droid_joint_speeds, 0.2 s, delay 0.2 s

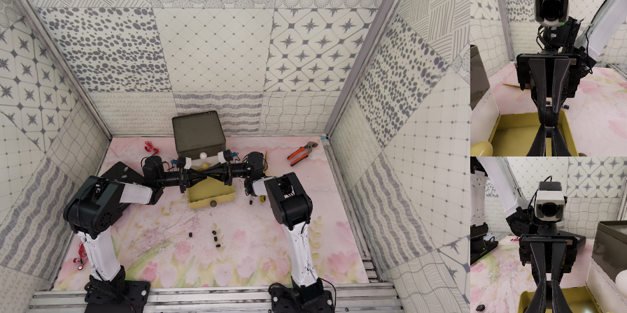R joints 23 132 75 70 -77 13, 385 38 177, -18 98 6, 98 18 -1, 8. L joints -14 112 50 51 65 10, 381 55 156, 19 -98 -7, -98 -20 3, 8. Camera -91 -79 908, 61 2 -79, 4 -100 1

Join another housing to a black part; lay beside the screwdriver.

[-0.01, -0.02, -0.01, -0.03, -0.01, -0.01, 1.00, 0.02, -0.01, -0.01, 0.00, 0.00, 0.01, 0.65]
